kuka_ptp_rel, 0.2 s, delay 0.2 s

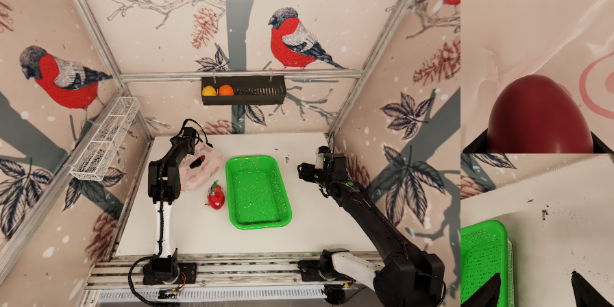R joints 4 66 50 -23 -3 17, 351 -272 189, 76 10 -64, -9 -96 -25, 72. L joints -5 135 113 -47 1 63, 541 258 36, 34 -2 -94, -87 -39 -31, 79. Camera -105 62 864, 64 0 -77, -2 -100 -1

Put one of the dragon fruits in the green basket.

R: GRIP(71.9)
L: PTP_REL {A1 -1.34, A2 -7.79, A3 -2.80, A4 -0.66, A5 1.08, A6 1.94}
L: GRIP(73.5)
